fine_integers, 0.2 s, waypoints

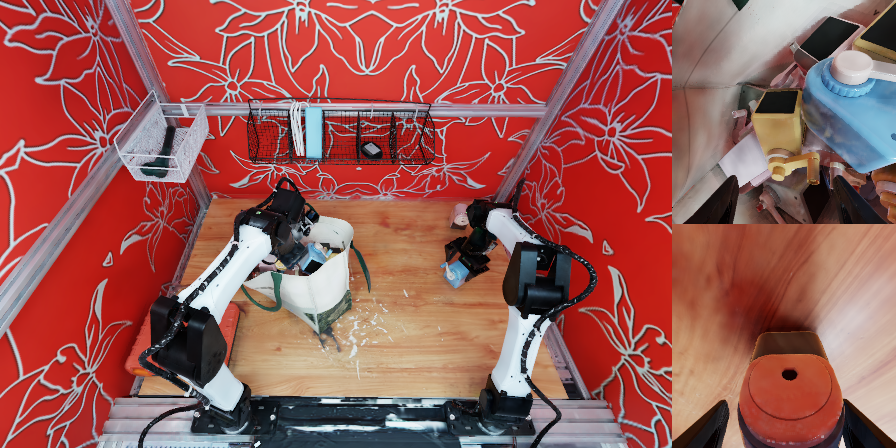R 393 -317 61, -5 13 -99, -86 -50 -2, 78. L 359 199 197, 41 3 -91, -62 -73 -30, 67. Camera -135 67 880, 65 0 -76, 0 -100 0
39313,-31685,6112,-26415,15173,1735,7760,35949,19880,19663,-27046,10651,-5696,6664

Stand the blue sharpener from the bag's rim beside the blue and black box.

38699,-31986,10094,-26481,15175,2453,7776,35943,19857,19663,-27041,10562,-5596,6614
